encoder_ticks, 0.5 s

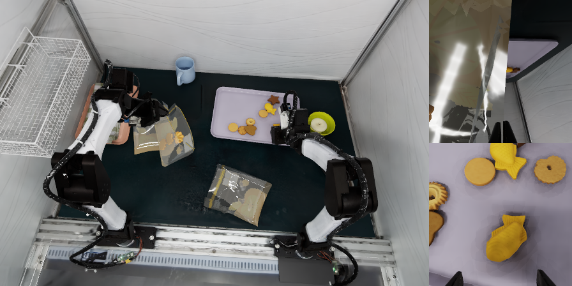R joints 8 99 55 -9 -3 -2, 422 -233 63, 60 14 -79, 20 -98 -2, 58. L joints -1 97 83 -51 40 -109, 388 196 199, 32 -65 -69, 95 26 20, 2. Camera -117 14 961, 47 1 -88, 6 -100 2
2143,3174,2679,1951,2018,2028,58,2037,3151,2992,1465,2504,802,2

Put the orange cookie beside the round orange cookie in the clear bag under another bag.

2135,3171,2680,1960,2024,2029,59,2037,3151,2992,1465,2504,802,0
